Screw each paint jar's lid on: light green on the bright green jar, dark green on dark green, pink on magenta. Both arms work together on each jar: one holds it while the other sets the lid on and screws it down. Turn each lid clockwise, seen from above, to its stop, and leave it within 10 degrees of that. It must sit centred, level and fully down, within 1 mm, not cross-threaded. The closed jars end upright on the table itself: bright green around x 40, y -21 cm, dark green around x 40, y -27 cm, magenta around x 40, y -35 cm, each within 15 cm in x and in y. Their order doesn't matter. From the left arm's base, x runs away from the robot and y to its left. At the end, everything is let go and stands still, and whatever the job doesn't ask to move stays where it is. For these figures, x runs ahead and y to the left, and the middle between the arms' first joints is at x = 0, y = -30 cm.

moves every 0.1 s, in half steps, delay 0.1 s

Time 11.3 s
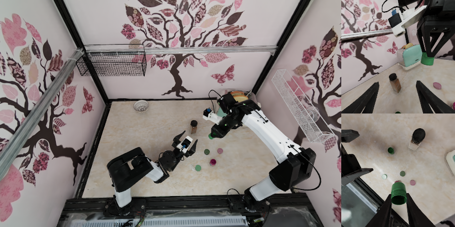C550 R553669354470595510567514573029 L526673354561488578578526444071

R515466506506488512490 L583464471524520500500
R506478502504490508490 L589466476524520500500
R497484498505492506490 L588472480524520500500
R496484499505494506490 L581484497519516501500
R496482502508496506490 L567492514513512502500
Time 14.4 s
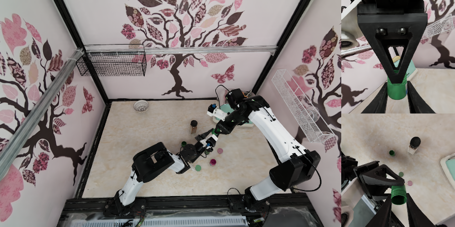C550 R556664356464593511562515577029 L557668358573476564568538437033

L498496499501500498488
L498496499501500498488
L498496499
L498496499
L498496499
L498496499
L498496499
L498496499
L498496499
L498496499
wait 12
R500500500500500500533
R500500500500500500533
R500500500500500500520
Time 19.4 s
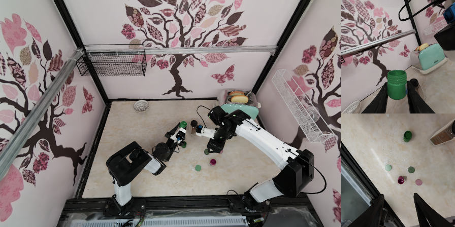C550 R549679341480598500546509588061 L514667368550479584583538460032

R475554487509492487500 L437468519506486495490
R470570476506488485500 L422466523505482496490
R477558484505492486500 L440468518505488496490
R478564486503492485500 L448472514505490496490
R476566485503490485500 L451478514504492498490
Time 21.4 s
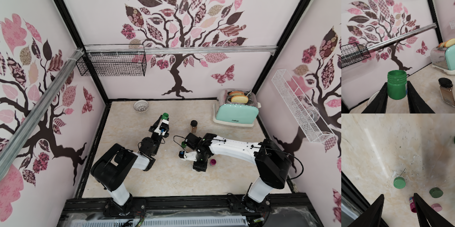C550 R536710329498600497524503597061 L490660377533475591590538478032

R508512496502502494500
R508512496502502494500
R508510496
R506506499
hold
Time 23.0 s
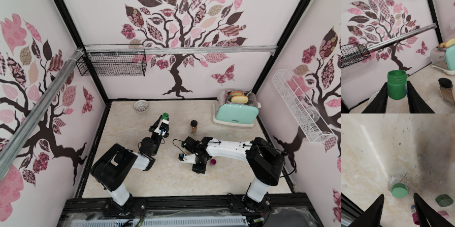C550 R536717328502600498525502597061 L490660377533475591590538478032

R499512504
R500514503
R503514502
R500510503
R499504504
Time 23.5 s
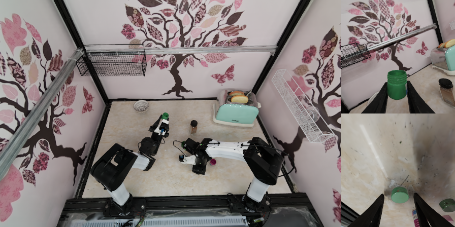C550 R537721328502600498525501597061 L490660377533475591590538478032

R498500506
R499500504
hold
hold
hold
R502500501500498500460
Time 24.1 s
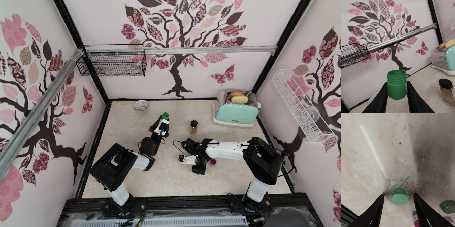C550 R536721329501600499525501597061 L490660377533475591590538478032

R500500500500498500460
R500500500500498500478
R500500500500498500486
R500500500500498500486
R500500500500500500486
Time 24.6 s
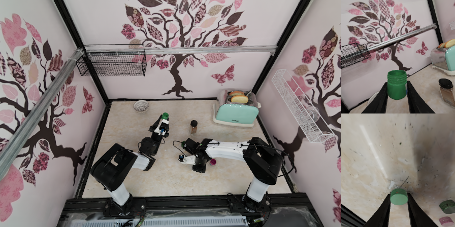C550 R536721329501600499524501597033 L490660377533475591590538478032

hold
hold
R502476504499496502490
R505452506500492503490
R513426517504484508490
R516404529507478515490
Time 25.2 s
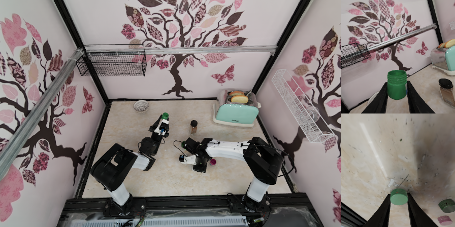C550 R537720329502600498522502598033 L490660377533475591590538478032

R521392535509474519490
R523394534509470519490 L515504493500502500490
R523402526506466516490 L528506488500506500490
R524404522506462516490 L541508485500508500490
R517422514503468512490 L535512489499508502490
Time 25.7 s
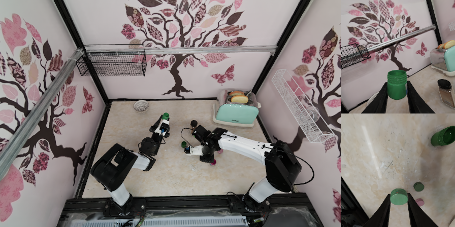C550 R542703337493600504509497600033 L492659376534474590590537477032

R518420513505468514490 L547520487497510500490
R518414516507468515490 L560530482496512502490
R520402520509466519490 L579538476495516504490
R516414516507472517490 L564536482495512504490
R513416512508470516490 L562532483496512505490
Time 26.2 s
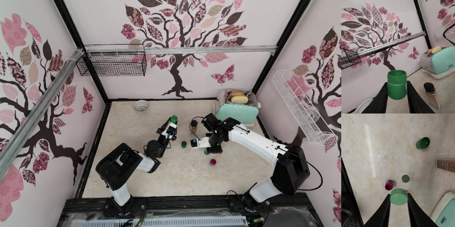C550 R548690344486599507493492599033 L503659371543472586588536468032

R517416510508468516490 L567530479496512505490
R520404517510466517490 L579532476496516505490
R516418512508472516490 L568532478496514505490
R513418507508470516490 L566536481495512506490
R515422503508468516490 L571536477497512508490
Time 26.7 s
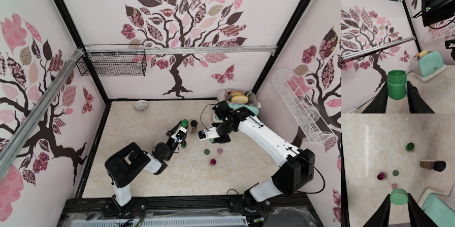C550 R552678351479597511481485597033 L516660367551471581584536460032

R517412510510468517490 L584538472497516508490
R513430507507474515490 L569538476497514508490
R506444502503476512490 L565542478497512508490
R504456495500476510490 L569544476496514509490
R504450501502478511490 L581546472496518509490
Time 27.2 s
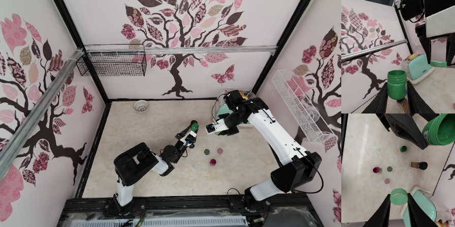C550 R557665355471595515469476592033 L529662362559471576580535452032

R504456498503482510490 L570546474496516509490
R499470492501488508490 L571548480496516509490
R493484485497492508490 L571550484495516511490
R492488487497494508490 L575550485495516511490
R493486490497496508490 L569552483493516513490
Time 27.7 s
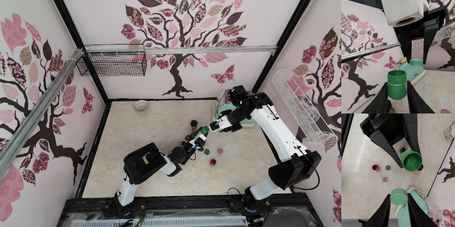C550 R558660357468594514461474588033 L541663358565469569576535445032

R493486493498498506490 L554554487492512514490
R493488493 L543552499492508514490
R496492495 L537548507492506514490
R498496496 L536544509492506514490
R498496499 L533546509492506514490
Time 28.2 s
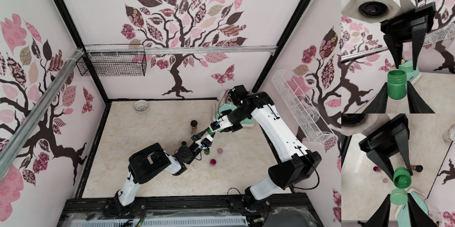C550 R557659356466593512460474588033 L550663356569468565572535441032

R496496499 L533554509491506516490
R496496499 L535560510490506517490
R494498501 L536566509489506519490
R495496504 L533570509488506521490
R492498501 L530570507488506521490
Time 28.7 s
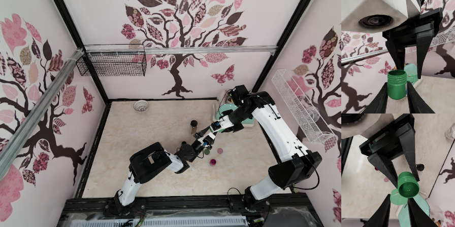C550 R559659355467594511461476589033 L553659358568465564573535441032

R490498500 L529570504488506521490
R490498500 L528572503488506521490
R490498500 L526572502488506521490
R491498499 L526572502488506521490
R491498499 L526572502488506521490
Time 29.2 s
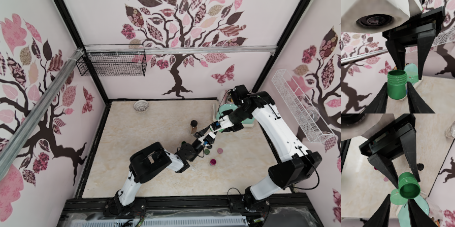C550 R559659355468594512461475588033 L553659359568465564573534441032

R491498499 L526570502488506521490
R491498496 L524572500488506521490
R491498496 L524572500489506522490
R491498496 L513560502489506522490
R491498496 L500548503489506522490
R491498496 L490540503489506522490
R491500496 L479530502488506521490
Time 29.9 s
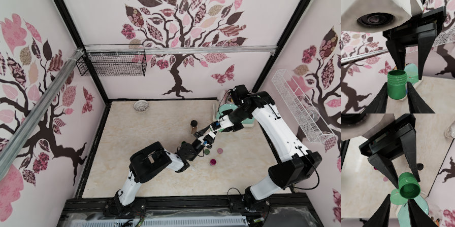C550 R559659356467594513461474588033 L553659359569466564573534441032

R495500496 L476534500489504519490
L478538496491504516490
R512504504 L484542498492504514490
R516504504502504494490 L486548499491502513490
R516506504502504494490 L486546499492502511490
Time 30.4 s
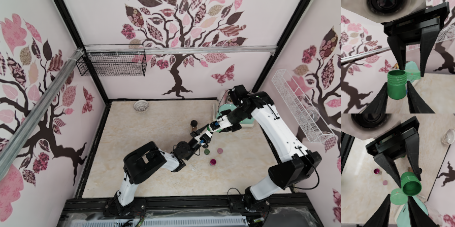C550 R556658355462592511460473588033 L549659359571469563570536439032

R516504504502504494490 L484548501492500511490
R515504503502504494490 L485552504492496511490
R513502502502502494490 L484554508492494511490
R513502502502502494490 L485554511490494510490
R510502500 L486554512490494510490
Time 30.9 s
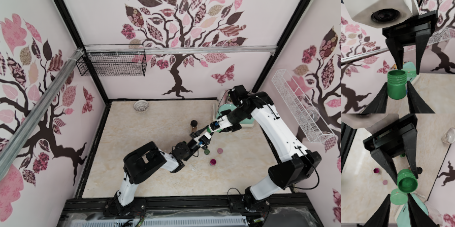C550 R556658355463592511460474588033 L548660357573469561568537437032

R507500500 L489548512490494510490
R504500498 L490542510491496509490
L489540509491496509490
L489538509493494507490
L491534509495496506490
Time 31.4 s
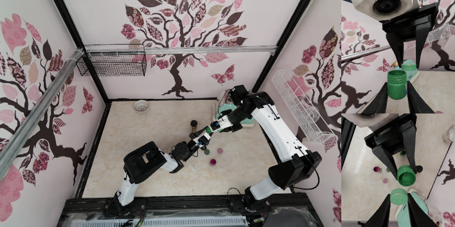C550 R557658355465593512460474588033 L548663358574472562568537436032

L495520506496496505490
L498508503
L497500500
L498496499
L500494497
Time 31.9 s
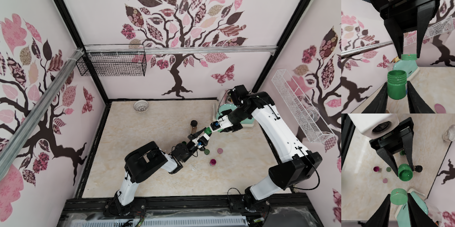C550 R557658355465593512460473588033 L547667359573476564568538437032

L501494498
L501494498
L501494498
L501494498
L501494498
L501494498
L501494498
L501494498
L501494498
L501494498
L501494498
L501494498
L501494498
L516500499
L527506500
L526506502
L532518501
L530528499
L530526502
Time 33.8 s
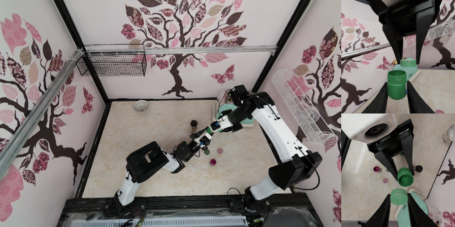C550 R557658355465593512460474588033 L550665359572473564569537437032

L528526503
L523524502
L523524502
L526522502
L525522503
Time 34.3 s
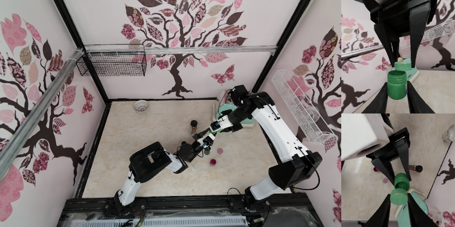C550 R557658355465593512460474588033 L553665358572473564569537438032

L520520502
L514518501
L512518501
L510518500
L509518501
L510516500
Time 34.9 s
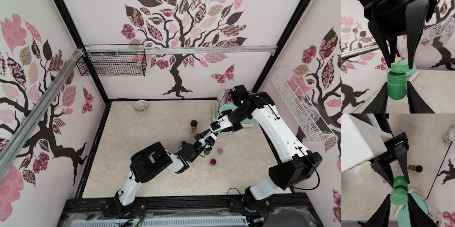C550 R557658355465593512460474588033 L555666359572474564569537438032

L509516501
L504512501
L502506501
hold
hold
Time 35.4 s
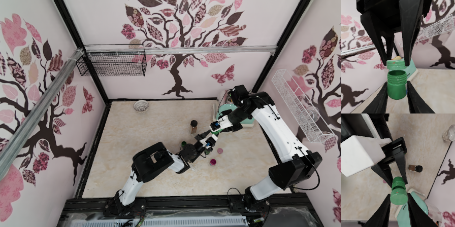C550 R557658355465593512460474588033 L556668359573475564568538437032

hold
R496504502
R491508506
R490514507
R489518509
R489516509
R489514509
R489514509
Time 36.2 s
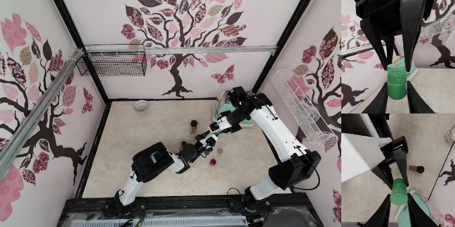C550 R557661355465593511460475588034 L556668359573476564568538437032

R492512504 L498496499
R494510501 L498494499
R496506499493522503490 L498492499
R497502498486540505490 L498490499
R496502499472574512490 L500488497
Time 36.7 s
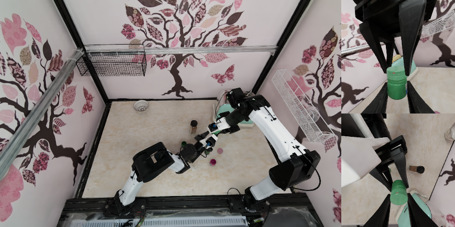C550 R556663356465593512464475590034 L556669359572477565568538438032

R497502498461600514490 L500490497
R497502498453620518490 L500490497
R497502498447630519490 L500490497
R497504498446634520490 L498490499
R497504498444638519490 L498490499
